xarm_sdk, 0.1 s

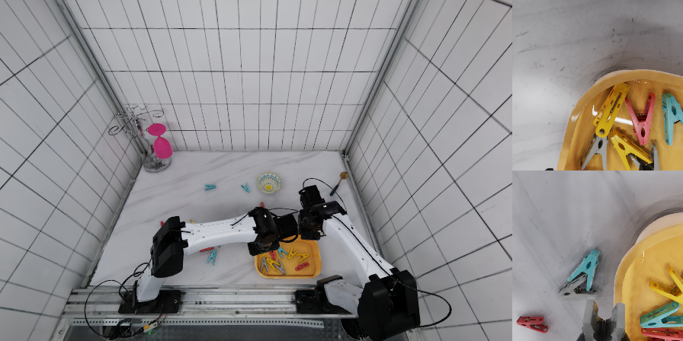R 224 -242 112, 25 7 -96, -97 4 -25, 17. L 163 -85 100, 17 2 -98, 24 -97 3, 46. Camera -134 -63 887, 64 0 -77, 0 -100 0
right.set_servo_cartesian([224.3, -242.4, 112.4, -165.4, 4.7, -90.9])
right.set_gripper_position(156)
left.set_servo_cartesian([162.9, -84.8, 100.4, 178.4, -9.9, 14.1])
left.set_gripper_position(427)

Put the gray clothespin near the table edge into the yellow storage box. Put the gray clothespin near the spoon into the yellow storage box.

right.set_servo_cartesian([188.8, -247.9, 100.4, -166.0, 2.7, -92.0])
right.set_gripper_position(0)
left.set_servo_cartesian([188.9, -59.5, 108.2, 175.8, -8.0, 22.0])
left.set_gripper_position(429)
